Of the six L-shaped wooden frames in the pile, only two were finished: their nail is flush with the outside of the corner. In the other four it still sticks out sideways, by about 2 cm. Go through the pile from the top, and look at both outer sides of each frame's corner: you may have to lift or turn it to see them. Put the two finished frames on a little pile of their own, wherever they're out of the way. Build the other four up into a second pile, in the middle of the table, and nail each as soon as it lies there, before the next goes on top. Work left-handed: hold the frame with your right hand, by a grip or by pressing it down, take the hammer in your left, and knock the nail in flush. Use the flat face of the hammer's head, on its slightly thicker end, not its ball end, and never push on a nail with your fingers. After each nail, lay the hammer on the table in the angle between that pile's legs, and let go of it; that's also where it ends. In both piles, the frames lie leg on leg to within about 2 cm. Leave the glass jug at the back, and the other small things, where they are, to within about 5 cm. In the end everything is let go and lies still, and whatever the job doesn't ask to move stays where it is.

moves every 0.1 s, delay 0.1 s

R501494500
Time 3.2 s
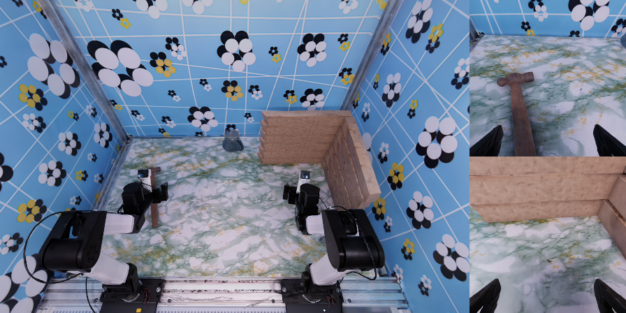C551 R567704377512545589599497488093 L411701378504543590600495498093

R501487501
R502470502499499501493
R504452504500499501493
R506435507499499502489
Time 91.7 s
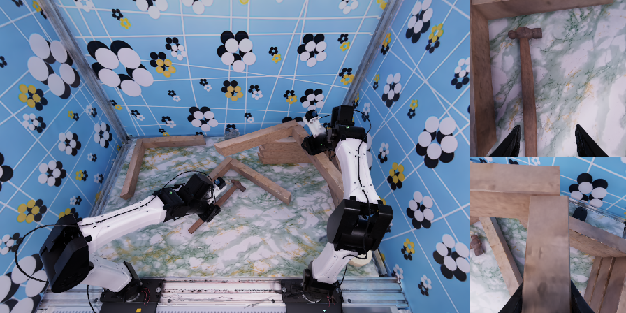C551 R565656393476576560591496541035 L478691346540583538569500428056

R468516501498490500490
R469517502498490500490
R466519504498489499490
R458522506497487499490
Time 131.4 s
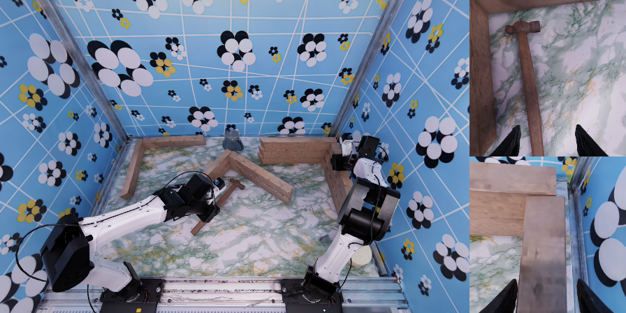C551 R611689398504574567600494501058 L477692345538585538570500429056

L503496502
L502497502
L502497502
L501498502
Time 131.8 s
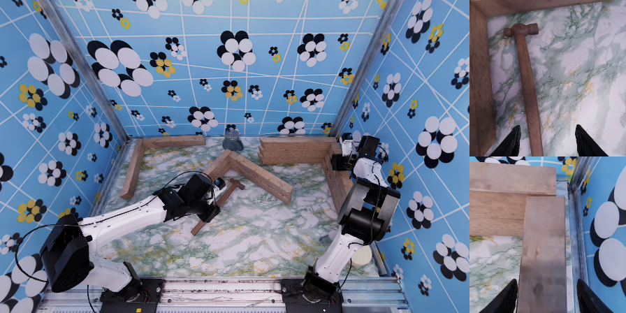C551 R611689398504574567600494501058 L478691345539584538569500428056

hold
hold
R500500499499499501460
R500500499499499501460
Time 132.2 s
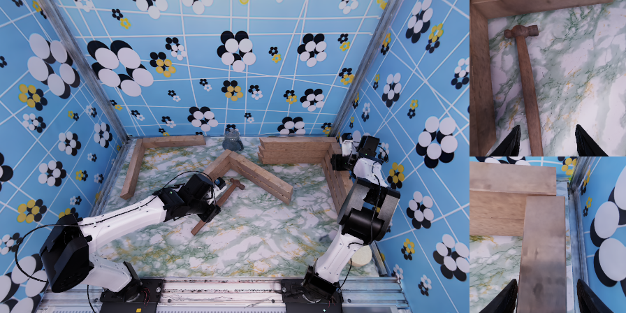C551 R611689398504574567600495501048 L478691345539584538569500428056

R500500499499500500461
R501500500500500500465
R502500500500500500465
R502500500500500500465
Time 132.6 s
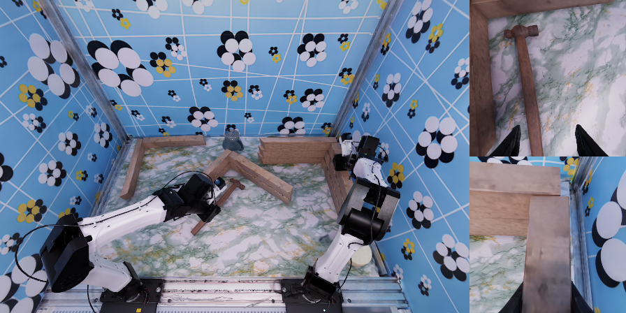C551 R611689398503574567600495501035 L478691345539584538569500428056

R501490500499500500490
R500479500
R500460500497499500490
R500442502497498501490
R499436505
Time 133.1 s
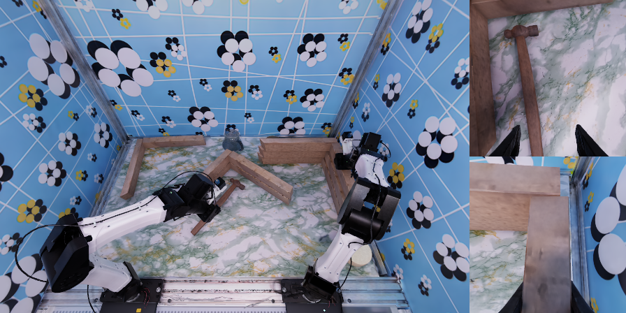C551 R611686397503579561600495502035 L478691345539584538569500428056

R497437507504498501490
R494456505505499502490
R493474504505499503490
R495485505505499503490
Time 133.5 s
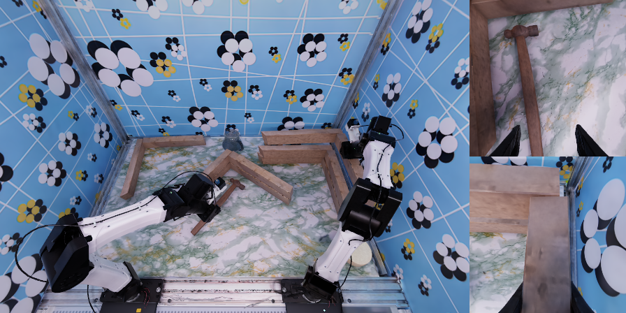C551 R612672397504581559600494503035 L478691345539584538569500428056

R497486507506499503490
R498482510508499502490
R498478512510499501490
R497477513510499501490
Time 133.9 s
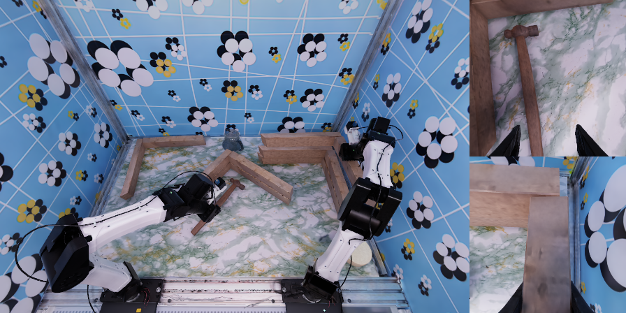C551 R611675395502583555600496503035 L478691345539584538569500428056

R498477512510499501490
R498479511509499501490
R498484508507499500490
R498489504505500500490
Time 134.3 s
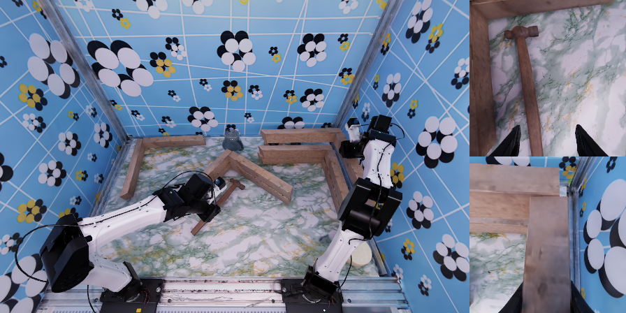C551 R611671398501580560600496503035 L478691346540584538569500428056

R499493500
R500495498
R499496497
R499497497
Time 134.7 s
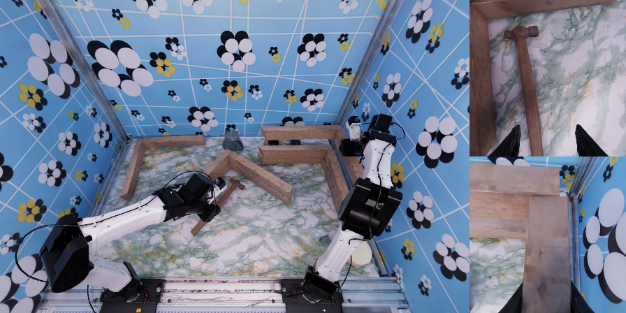C551 R611670400501578562600497503035 L478691346540584538569500428056

R499498497
R500500497
R500504498
R500506498
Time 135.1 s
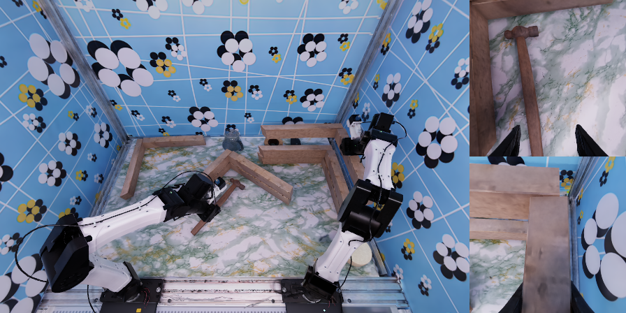C551 R611668399501577564600496503035 L478691346540584538569500428056

R500507499
R500505499
R501503500
hold
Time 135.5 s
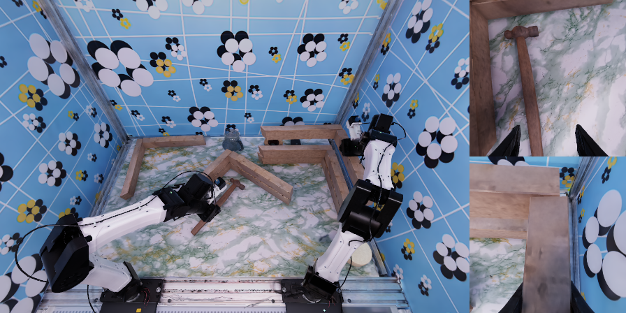C551 R611669399501578563600496503035 L478691346540584538569500428056

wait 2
R495501499499499500490
R489501498499497500490
R476501494499495500490
R462499491500492500490
R465495493500492499490
